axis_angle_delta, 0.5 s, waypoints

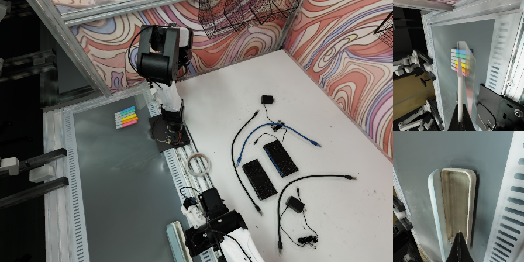R -105 -128 41, -62 -1 -79, 79 -2 -62, 0. L -36 452 131, -79 4 -62, 62 0 -79, 1. Camera -62 -102 710, 18 44 -88, 92 -38 0

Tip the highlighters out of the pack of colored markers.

right position: -1.3 0.1 -1.4; rotation: -0.84 -0.53 0.12 1.0; gripper: 1.3
left position: 5.4 -0.1 -4.2; rotation: -0.02 0.08 -1.00 26.4; gripper: 0.0
